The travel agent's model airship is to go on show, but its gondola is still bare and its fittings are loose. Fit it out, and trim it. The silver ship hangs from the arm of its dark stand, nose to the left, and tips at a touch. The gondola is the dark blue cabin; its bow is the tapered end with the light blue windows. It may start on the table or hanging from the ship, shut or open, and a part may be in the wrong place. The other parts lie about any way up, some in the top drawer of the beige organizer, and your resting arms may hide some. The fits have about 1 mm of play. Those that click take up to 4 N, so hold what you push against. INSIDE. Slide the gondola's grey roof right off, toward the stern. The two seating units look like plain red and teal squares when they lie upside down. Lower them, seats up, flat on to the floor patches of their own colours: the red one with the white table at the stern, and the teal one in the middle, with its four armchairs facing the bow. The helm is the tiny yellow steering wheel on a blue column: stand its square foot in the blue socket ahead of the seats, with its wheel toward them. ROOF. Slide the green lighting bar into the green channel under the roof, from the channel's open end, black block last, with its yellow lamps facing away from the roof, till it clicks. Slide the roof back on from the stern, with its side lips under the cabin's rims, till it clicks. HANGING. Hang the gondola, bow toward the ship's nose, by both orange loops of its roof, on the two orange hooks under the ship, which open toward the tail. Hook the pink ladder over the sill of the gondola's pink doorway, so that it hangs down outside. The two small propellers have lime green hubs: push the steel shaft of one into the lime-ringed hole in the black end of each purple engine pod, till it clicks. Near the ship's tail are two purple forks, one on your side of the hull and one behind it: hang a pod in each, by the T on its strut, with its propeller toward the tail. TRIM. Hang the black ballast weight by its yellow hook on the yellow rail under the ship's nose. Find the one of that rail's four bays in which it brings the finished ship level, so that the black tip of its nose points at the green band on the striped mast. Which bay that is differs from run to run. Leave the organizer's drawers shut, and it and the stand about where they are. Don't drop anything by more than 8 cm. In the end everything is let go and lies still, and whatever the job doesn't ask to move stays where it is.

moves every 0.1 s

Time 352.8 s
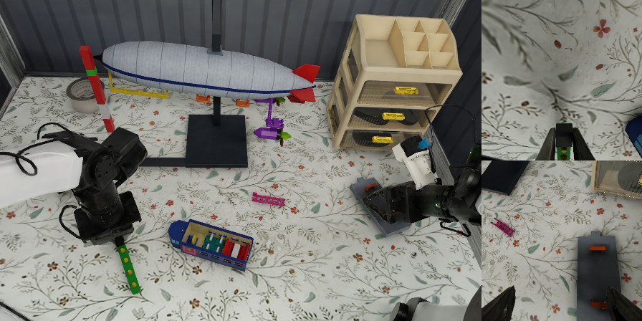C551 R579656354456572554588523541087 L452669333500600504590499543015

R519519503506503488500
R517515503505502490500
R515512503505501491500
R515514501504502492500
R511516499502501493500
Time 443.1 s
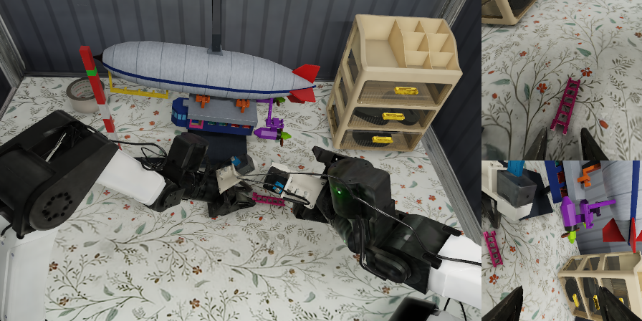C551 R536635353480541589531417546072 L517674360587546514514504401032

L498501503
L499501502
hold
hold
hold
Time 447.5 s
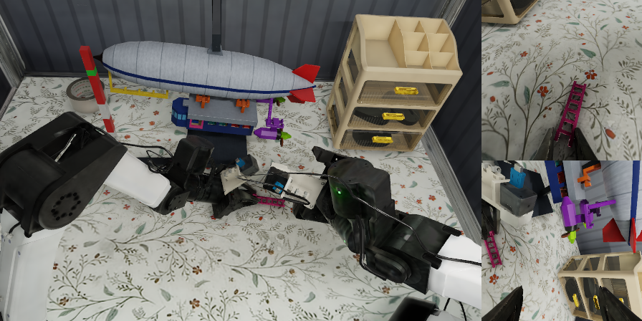C551 R536635353480541589531417546072 L520676361587546517516504401018

L496483482
L496481481
L497479483
L499480491
L500481493
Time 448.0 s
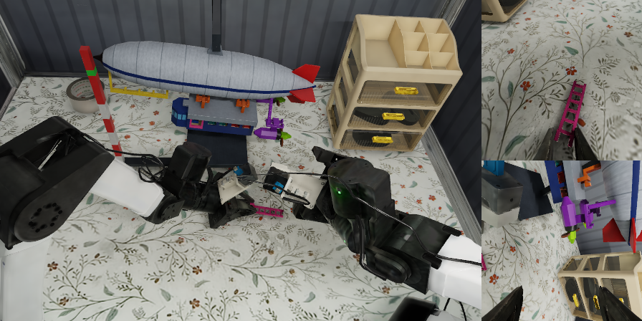C551 R536635353480541589531417546072 L518674354586548515516503401018

L500482494
L499482492
L500480493
L500480494
L500481494
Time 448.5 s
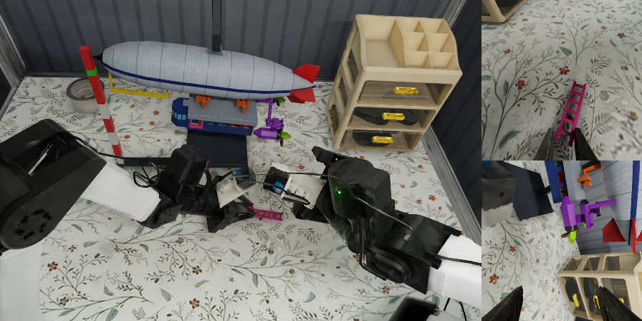C551 R536635353480541589531417546072 L517673351586549515516502401018

L500483495
L501484497
L502484500
L502484501
L502484501
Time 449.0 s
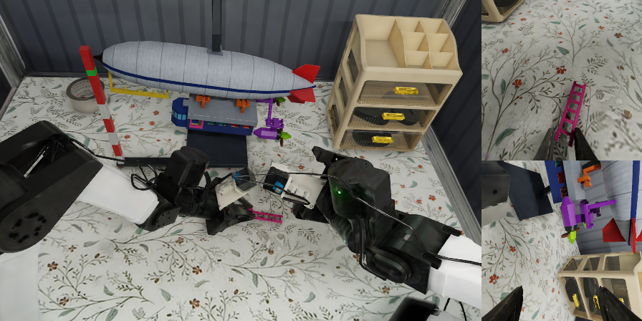C551 R536635353480541589531417546072 L517672349586549515516502401018

L502484501
L502487501
L501493500
hold
hold
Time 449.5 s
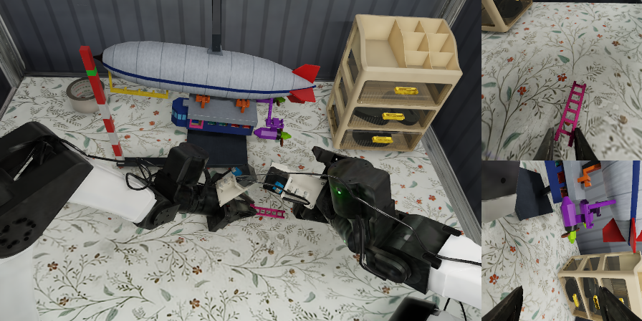C551 R536635353480541589531417546072 L517668349587547516516504401018

hold
hold
hold
hold
R488507494500496501466 L498498500494498500490
R476513487500492501466 L495496498488495500490
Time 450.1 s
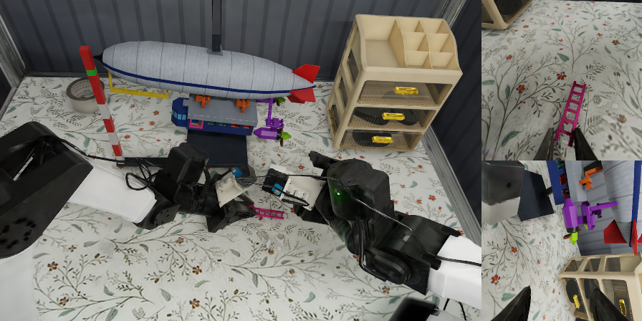C551 R534636352477542588529417547048 L517669349586548516517501402018

R473515485501491501482 L494494498486495500490
R471513486502491503500 L494492497484494499490
R471511487503493504500 L494492496482494499490
R473507489503494505500 L494493497483495498490
R472505489504494506500 L493492498482494498490
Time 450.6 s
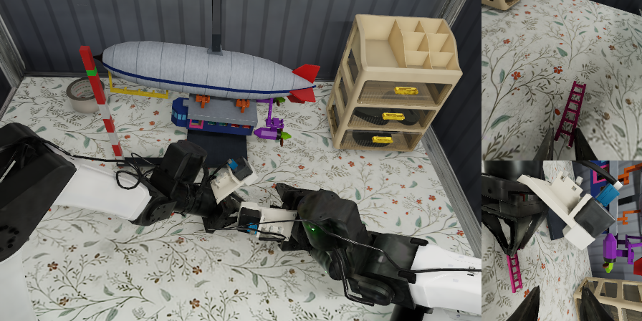C551 R522645343463544582518417553038 L515667347585551513525483405018

R471505489504494507500 L493491499481494498490
R473505489504494506500 L495491499483495498490
R471506488504493507500 L495490498482495497490
R469504489504493508500 L494490497481494497490
R470503490504494507500 L495491497482495498490
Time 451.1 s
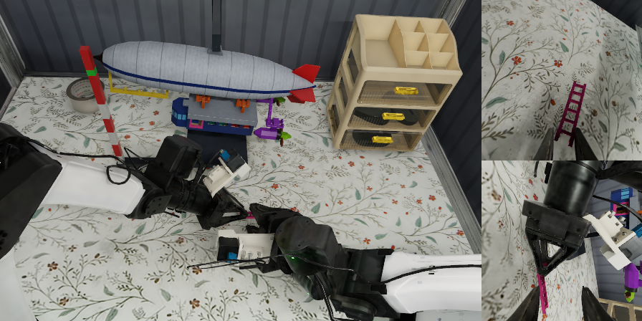C551 R510653336452544576511417554038 L512665346584553509533463413018

R481497496504497507500 L494489497480494498490
R491489501504500507500 L493488497478493498490
R497488504503502506500 L491487496476492497490
R499491504502502504500 L490488495474492497490
R500493504502502503500 L491488494473492497490
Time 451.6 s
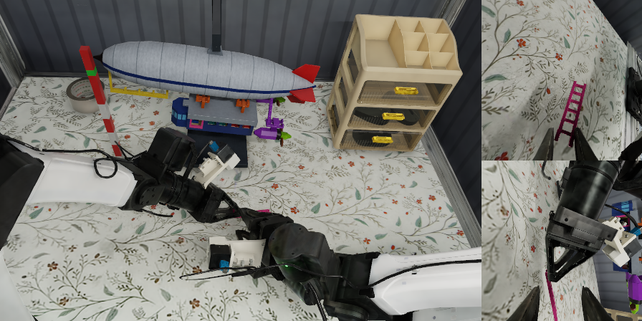C551 R506653334448540575512416554038 L509662344584554505541442430018

R500493503502502503500 L491488494473492497490
R500494503502502502500 L491487494473492498490
R501497502 L491486493473492498490
R501498501 L491486493472492497490
L491486493472492497490
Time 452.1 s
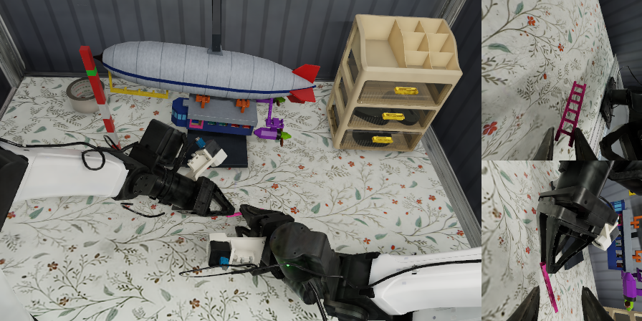C551 R506651335449538577515416552038 L505659343584554498548423457018

L490487493472492497490
L491486493472491497490
L491485493473491497490
L491485493472492497490
L491486493472492497490
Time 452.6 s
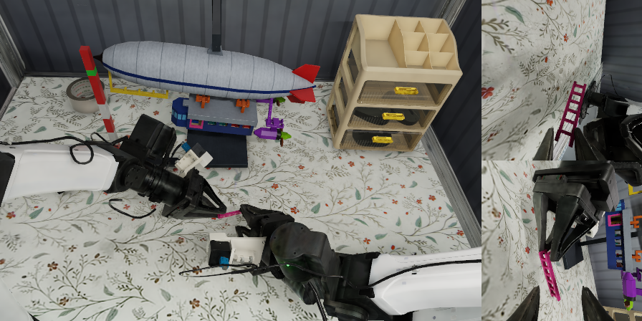C551 R506651335449538577515416552038 L501656341586551492550414490018

L491486493472492497490
L491486492472492497490
L491484492472491497490
L490484493472491497490
L490485493472491497490
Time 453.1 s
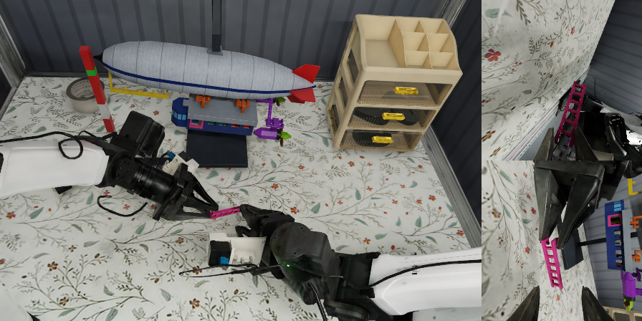C551 R506651335449538577515416552038 L497653340587547488549416522018

L493489494478494497490
L494490493479495497490
L494490493480495497490
L493490493481495497490
L492490493480495497490
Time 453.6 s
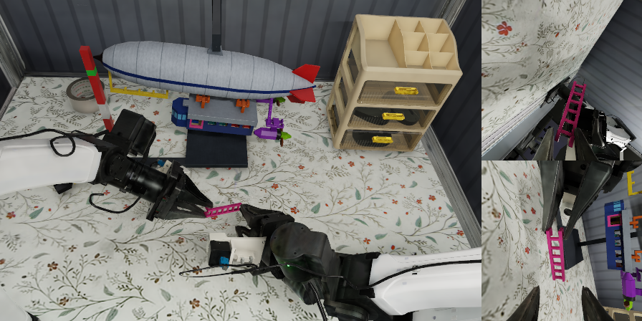C551 R506651335449538577515416552038 L495650340589543486545422544018

L492491492479495497490
L491493491479495498490
L493494492483496498490
L495496492488498498490
L497498493492500498490
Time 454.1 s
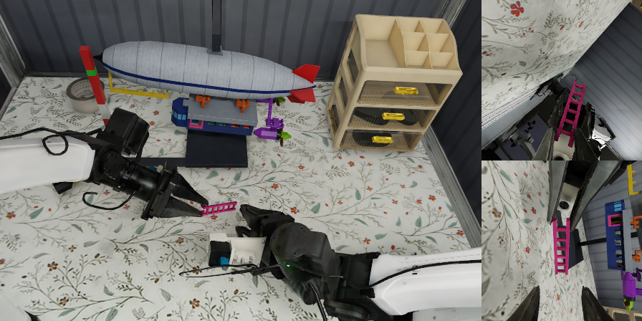C551 R506651335449538577515416552038 L493648339590541485541429557018

L497499494493500498490
L497499494494500498490
L498499495495500498490
L498499496496500498490
L499499497497501499490
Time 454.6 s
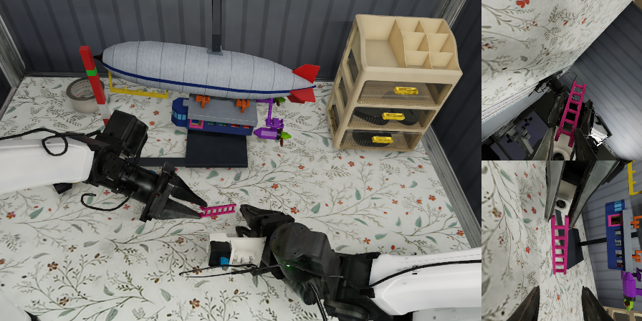C551 R506651335449538577515416552038 L493648338591539484540431560018

hold
hold
hold
L501500502
L501500503
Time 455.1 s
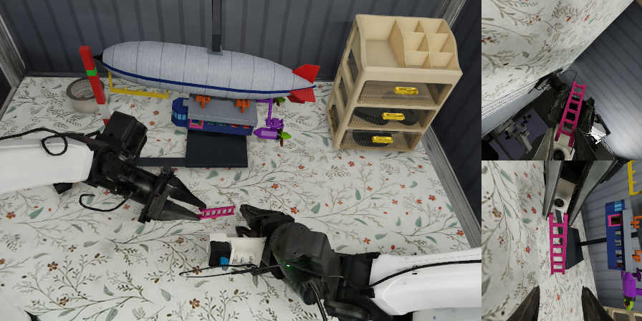C551 R506651335449538577515416552038 L492648337591538482540432562018

L501500503
L501500503
L501500502
L500502501
L500502501
L500502501
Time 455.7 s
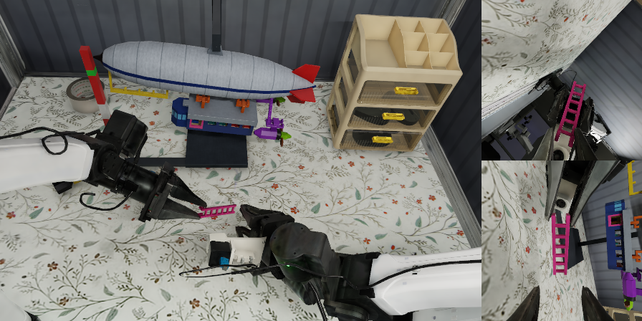C551 R506651335449538577515416552038 L493648338591538483540432561018

hold
hold
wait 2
R496503505500499501500
R492505510
R490507513500499502500
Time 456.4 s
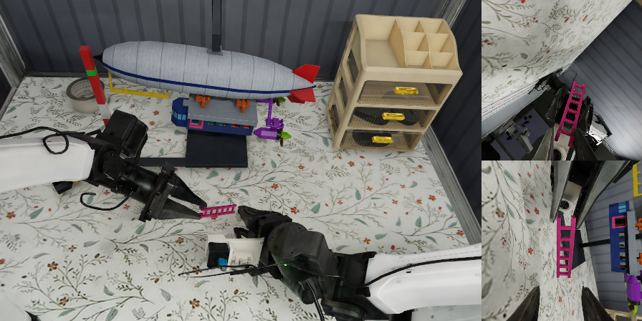C551 R505654336448540576513416553038 L493648338591538482540432561018

R489503515500499503500
R488496514501499506500
R489491511502499506500
R489490510502499506500
R489491511502499506500
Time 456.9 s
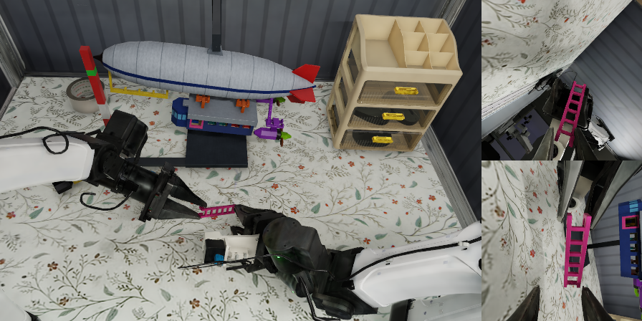C551 R504656338447540575513417554038 L493648338591538482540432561018

R489493512502499505500
R489494512502499504500
R490493511502499504500
R491491509502499505500
R492491507502500505500 L501499498
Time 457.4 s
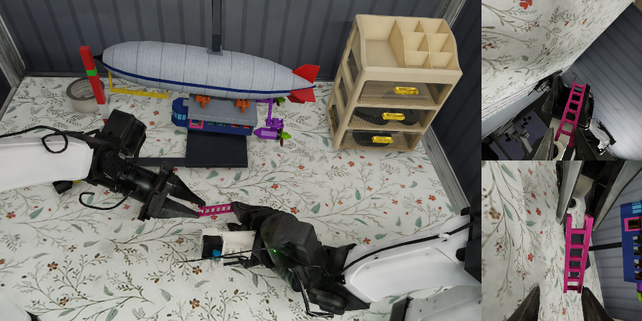C551 R502657340446540575513417554038 L492648338591539484540432561018

R493491506502500504500 L501499498
R494491506501500504500 L501499498
R494491506501500504500
R494491506501500504500
R494491505501500504500 L501499498
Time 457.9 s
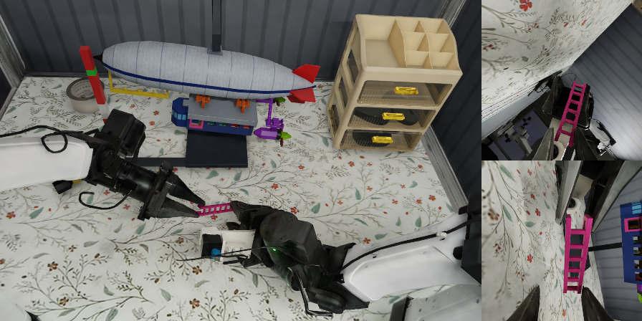C551 R502657341446539574514417554038 L492648339591539484540432561018

R494491504502500504500 L501499498
R496493503501500503500 L501499497
R502501500
R504506499
R504506499
R504506499
R504506499
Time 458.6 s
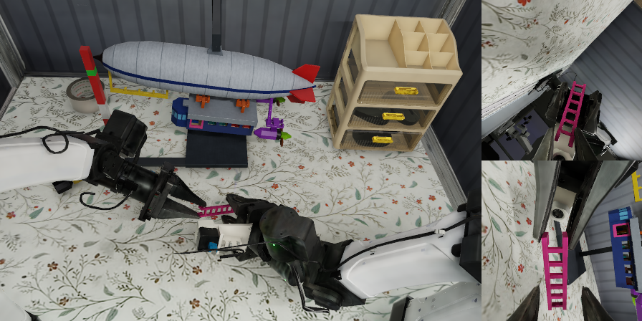C551 R500654342444535575517417552038 L492648338591538483540432561018

R504506499
R503505498
R503504499
R502503499
R501502499
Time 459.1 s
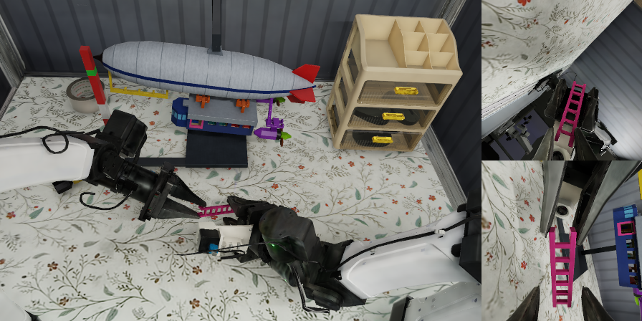C551 R500655342445537575516417553038 L492648338591538483540432561018

hold
hold
hold
hold
R500499500500500500471
R500499500500500500471
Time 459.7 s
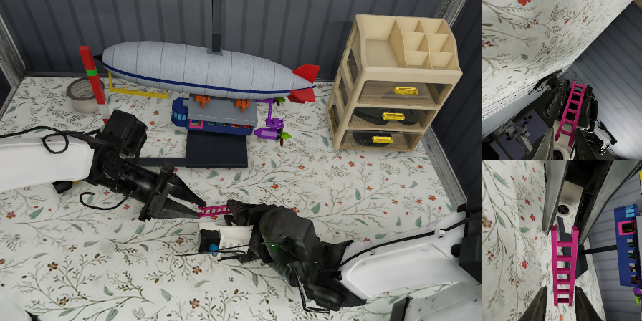C551 R500655342445537575516417553021 L492648338591538483540432561018

R500499500500500500485
R500500500500500500493
R500500499500500500493
R500500499501500500493
hold
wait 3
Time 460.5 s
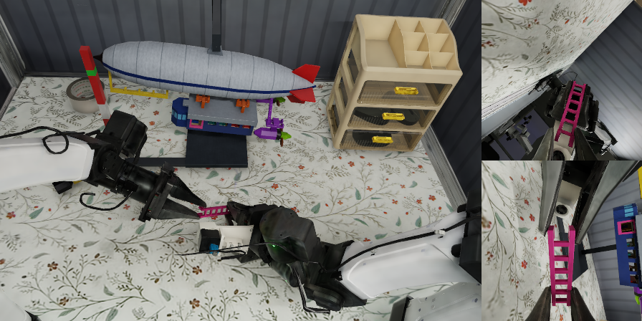C551 R501655342445537575516417553016 L492648338591538483540432561018

hold
hold
L500500500500499500516
L500500500500500500516
L500500500500500500512
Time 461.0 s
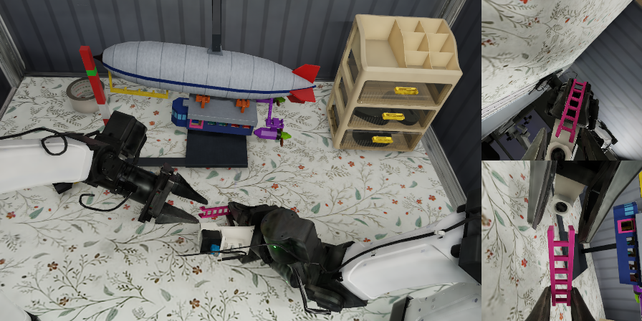C551 R501655342445537575516417553016 L492648337591538483540432561033

R498498501
R498498501
R498498501
R498498501 L496498503
R498498501 L492496504
R497498500 L487494505
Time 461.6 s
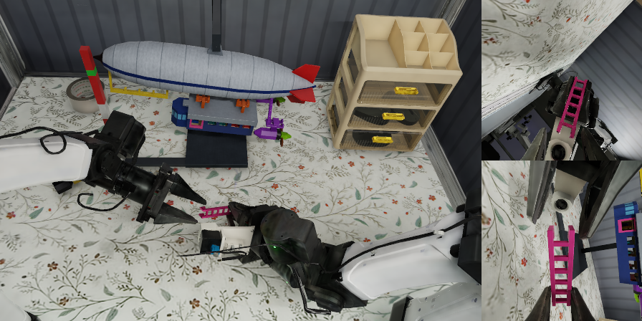C551 R501656342446537575516416553017 L491647337591538483540432561033

R497498500 L483492507
R494496506499503508490 L475490506
R491495511499507515490 L469489505501501501500
R489493516498511521490 L462491500507502504500
R489489518498513525490 L458494494512503506500
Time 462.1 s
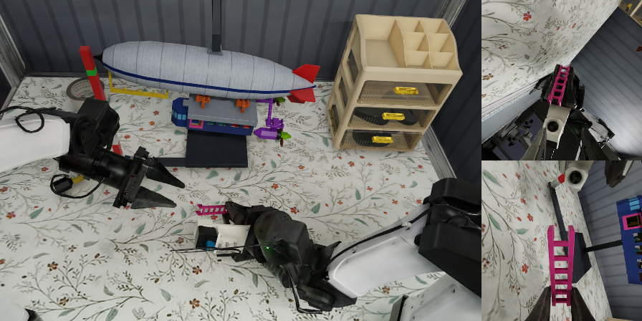C551 R499658345447535577525419553017 L480642342591539488539428557033

R491484514499511522490 L469499490509504506500
R491482515500511523490 L468498488514505509500
R491484515499512524490 L466495490518505510500
R490488517498513526490 L459494490522505512500
R490489517498514527490 L455494492524505513500
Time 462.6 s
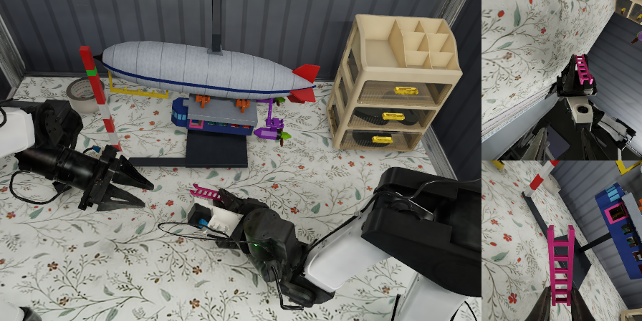C551 R495655351451524584550429549017 L467640340588548496545421542033

R491488517498514529490 L456495490524506514500
R491487517498514529490 L456496490523507514500
R492488517498515529490 L469498491516506511500
R492489516498515529490 L483501492509506508500
R492491516497515528490 L494503493504505505500
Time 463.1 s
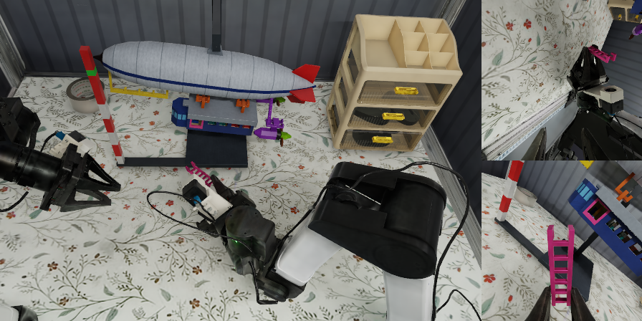C551 R490652359461512591577449539017 L455637338582557506554419523033

R494493515497514528490 L496503495501504504500
R495494516497514527490 L497502496500503503500
R495497515497514527490 L497502497500502503500
R494499515496514526490 L498501498
R494499514496514526490
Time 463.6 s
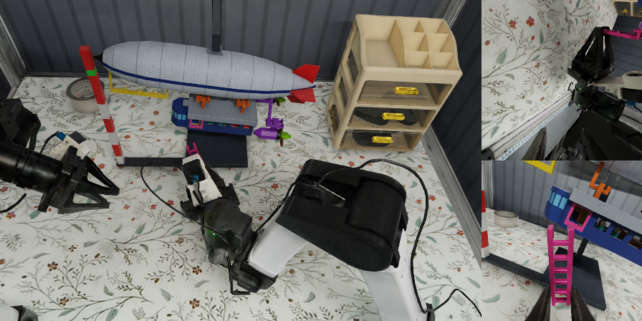C551 R486648366475503597594478526017 L454638337581559504557420520033

R495500513496513524490
R496503511496512520490
R498507508495510516490
R499510504496507509490
R499511503496506507490
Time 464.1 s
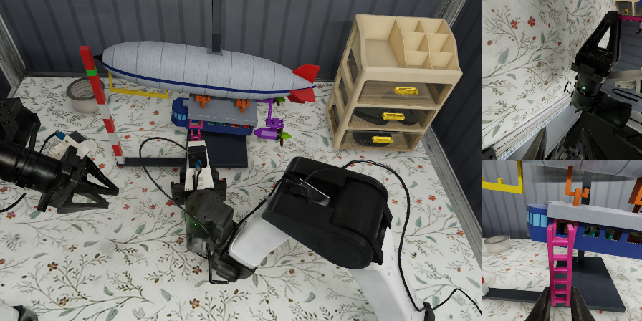C551 R485645371487500599599503513017 L454638337581559504557421520033

R498512503496505507490
R496510505496505508490
R495509505496506508490
R496510504496505506490
R498512501496503502490
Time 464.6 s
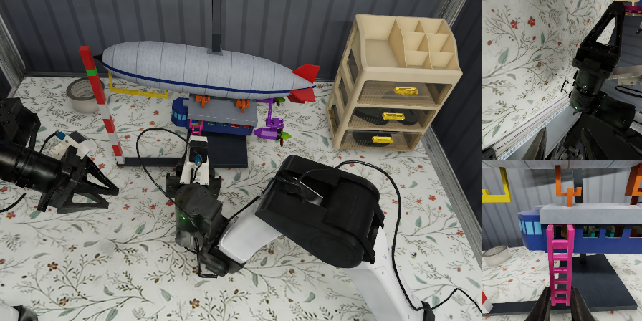C551 R484645374493500600599516507017 L454638337581559504557421520033

R500513499497502499490
R500513498497501498490
R499512498497500497490
R499510498497500497490
R499508498498500497490
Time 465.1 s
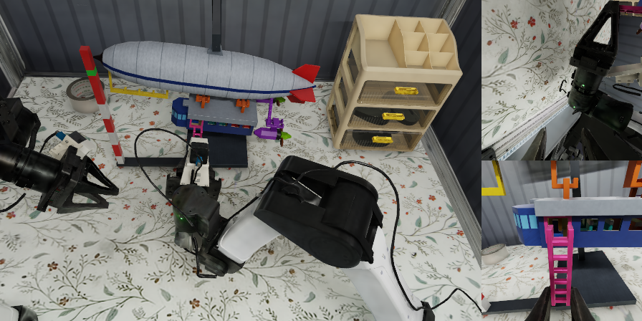C551 R484647374494502600599516505017 L454638337581559504557421520033

R499506499
R499504499
hold
hold
R500498500
R500498500
R500498500
R500498500
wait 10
R499499505
R499499508
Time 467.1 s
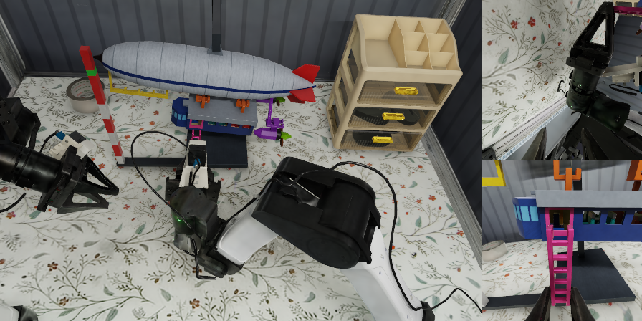C551 R483648374494503600599514505017 L454638337580559504557421520033

R499499510
R499503511
R501505513
R501507514
R500509512498499497490
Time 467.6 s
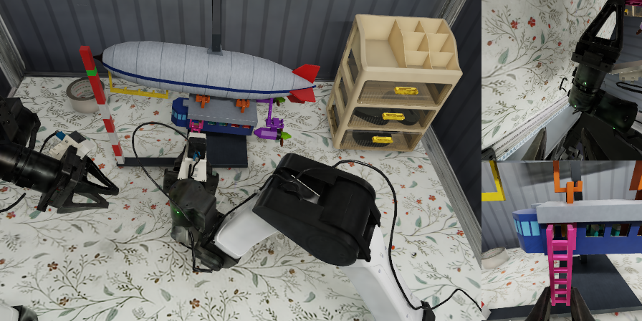C551 R483645377495501600598517504016 L454638337580559504557421520033

R499510508498498497490
R499511506497498497490
R500511504497498497490
R500510504498499497490
R501509504498499497490
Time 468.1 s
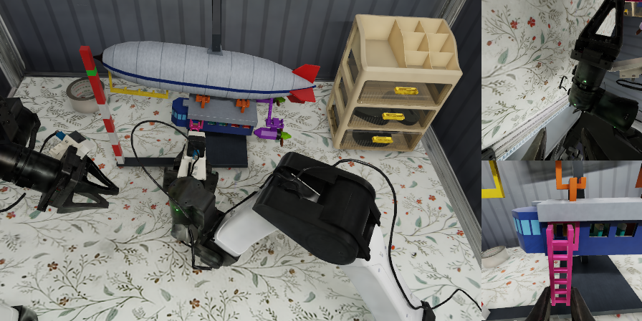C551 R482646377494502600598517505017 L454638337581559504557421520033

R501508504498499497490
R501508504498499498490
R501507503
R500505501
R500502500
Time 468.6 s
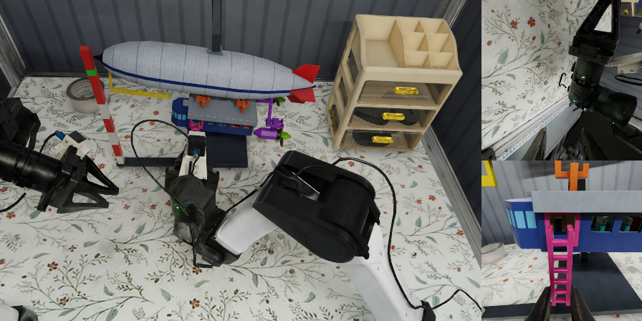C551 R482648378494504600599515506017 L454638337581559504557421520033

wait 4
R502499500
R502499500
R502499500
R502499500
R502499500
R502499500
hold
R501498500
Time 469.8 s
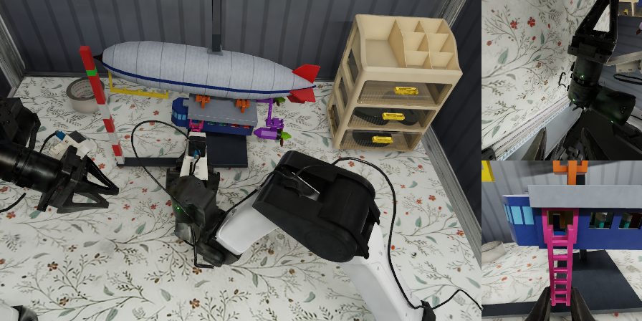C551 R483649379494504600599514506017 L454638337581559504557421520033

R500497500
R500497500
R500497500
R500497500
R500497500
R500497500
R500498500
R500498500
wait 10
R500499501
R500499503
R499499505
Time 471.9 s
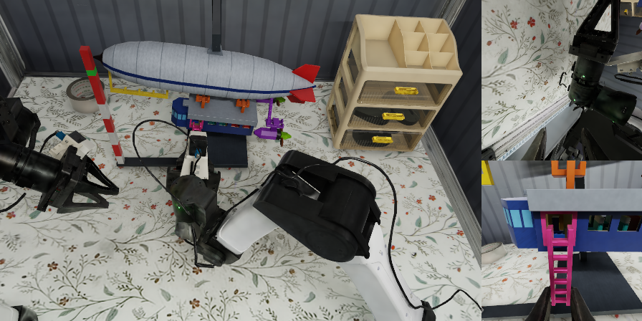C551 R483648379494504600599515506017 L454638337581559504557421520033

R499499506
R498499506
R497499507
R497499508
R496499508
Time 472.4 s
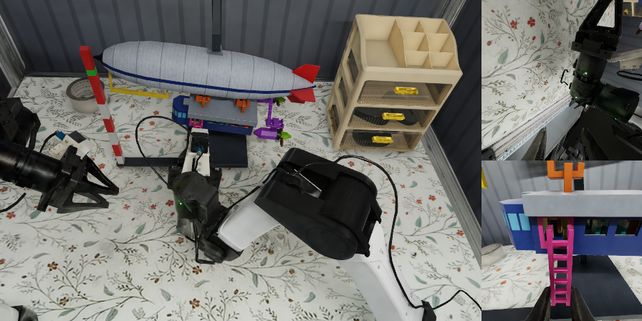C551 R484648381493503600599516506017 L454638337581559504557421520033

R496501507
R496502505
R497503504
R497503504
R497503504
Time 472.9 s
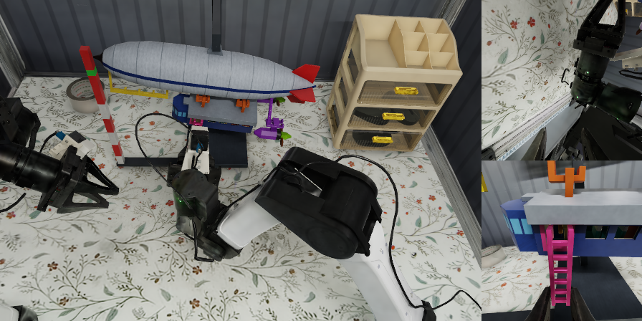C551 R483647381494503600599516506017 L454638337581559504557421520033

R497504503
R498505502
R498504501
R499504501
R499504501
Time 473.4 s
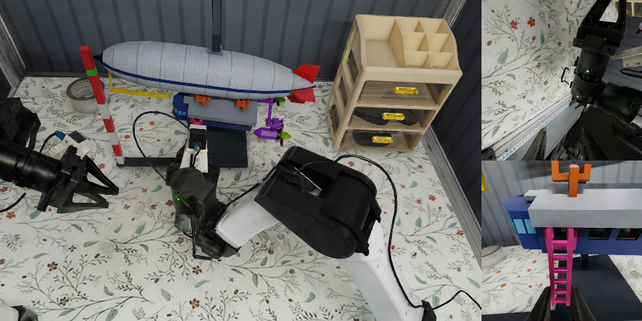C551 R483647382494503600599515506017 L454638337581559504557421520033

R500503500
R500503500
R500503499
R500503499
hold
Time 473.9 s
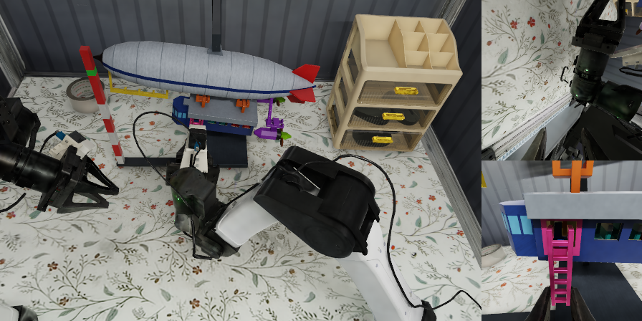C551 R483648382493504600599515506017 L454638337581559504557421520033

hold
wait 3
R501500500500503500490
R500500501499504500490
R500500502499505500490
R501499503499506499490
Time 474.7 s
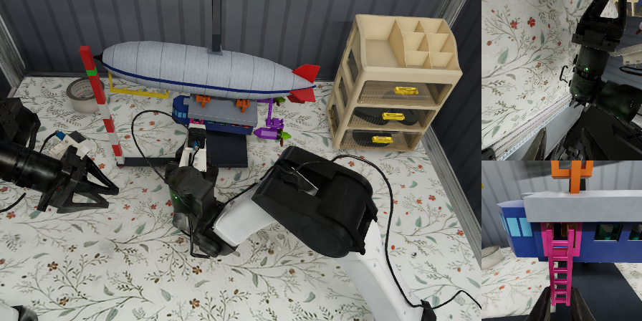C551 R482647383496503600599516504017 L454638337581559504557421520033

R501501502498505499490
R501503501498504499490
R502503500498502499490
R501502500
R501502499
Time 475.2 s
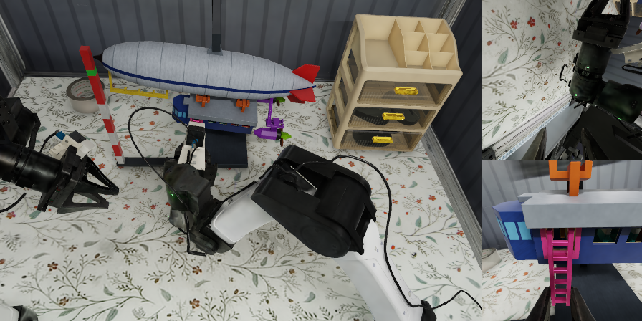C551 R483647384499504600599516501017 L454638337581559504557421520033

R501502499
hold
hold
hold
R500498500
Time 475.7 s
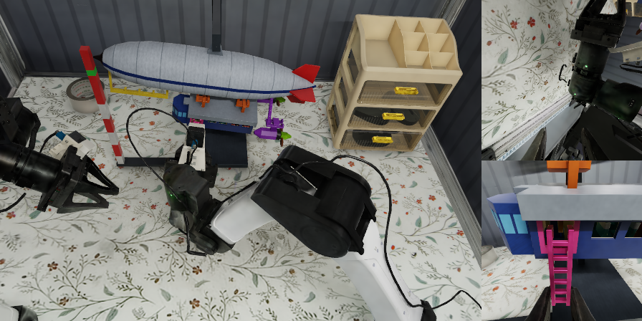C551 R483649384499505600599515500017 L454638337581559504557421520033

R500497500
R499497500
R499497500
R500497500
R500497500
R499497500
R500497500
R500497500
R500498500
R499498500
R500498500
R500497500
R499497500
R500498500
R499498499
R499499500
R499501500
R499503500
R499504500
R499506500
R499509501
